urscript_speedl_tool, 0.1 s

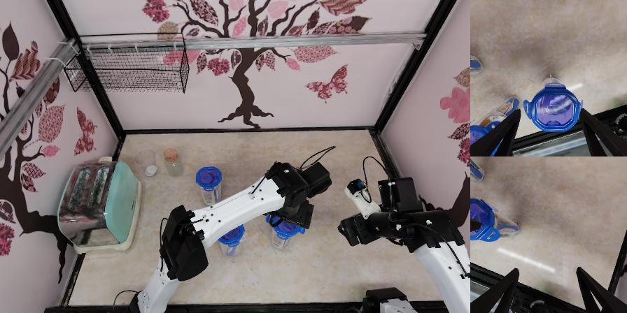R 310 694 331, -19 87 45, 93 0 37, 83. L 127 710 368, 8 97 25, 94 1 -34, 86. Camera 882, -2 77 64, 100 2 0

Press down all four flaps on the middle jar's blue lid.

speedl(in_tool([0.000, 0.000, 0.000, 0.00, 0.00, 0.00]), a=5) # right
rq_move(27) # right
speedl(in_tool([-0.001, 0.003, 0.005, 0.00, 0.00, 0.00]), a=5) # left
rq_move(16) # left
